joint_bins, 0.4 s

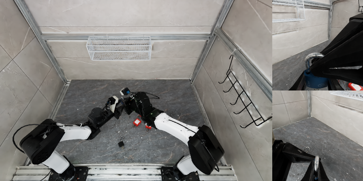R joints 40 85 55 10 -6 -5, 345 11 242, 64 69 -34, 75 -67 4, 5. L joints -37 92 33 59 6 3, 348 20 211, 74 -68 -2, -68 -73 -4, 38. Camera -120 -65 880, 65 0 -76, 0 -100 0

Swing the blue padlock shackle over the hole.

125 130 128 125 120 126 0 128 129 128 130 126 128 0
